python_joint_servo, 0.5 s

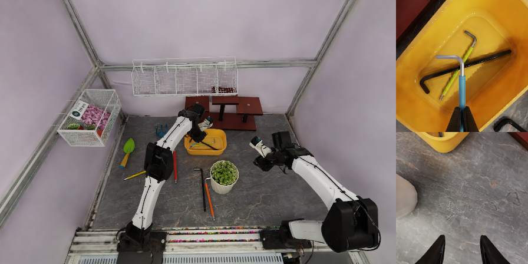R joints 6 76 55 -42 -12 -30, 313 -233 140, 42 27 -87, 62 -79 5, 43. L joints -26 139 134 -67 7 22, 476 51 102, 19 -23 -95, -76 -65 0, 6. Camera -109 59 884, 63 0 -78, -1 -100 -1
right.servo_j([0.101, 1.334, 0.967, -0.729, -0.215, -0.532])
right.gripper.move(0.043)
left.servo_j([-0.461, 2.432, 2.336, -1.177, 0.117, 0.376])
left.gripper.move(0.006)

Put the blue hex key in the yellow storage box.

right.servo_j([0.051, 1.297, 0.907, -0.747, -0.234, -0.559])
right.gripper.move(0.045)
left.servo_j([-0.448, 2.475, 2.430, -1.177, 0.148, 0.400])
left.gripper.move(0.000)
